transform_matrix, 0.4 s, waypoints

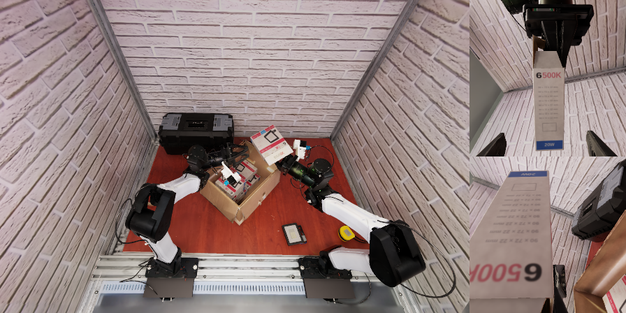R 348 -87 318, 62 78 10, 33 -15 -93, 3. L 349 21 326, 17 -97 17, 32 -11 -94, 70. Camera -128 71 893, 63 -1 -78, 0 -100 2
right matrix: 0.712 0.330 0.619 0.348 -0.610 -0.145 0.779 -0.087 0.347 -0.933 0.098 0.318; gripper: 0.003
left matrix: -0.931 0.322 0.170 0.349 -0.215 -0.109 -0.971 0.021 -0.294 -0.941 0.170 0.326; gripper: 0.070

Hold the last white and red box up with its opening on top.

right matrix: 0.734 0.318 0.600 0.340 -0.591 -0.137 0.795 -0.087 0.335 -0.938 0.087 0.319; gripper: 0.001
left matrix: -0.932 0.321 0.170 0.349 -0.215 -0.108 -0.971 0.021 -0.293 -0.941 0.170 0.325
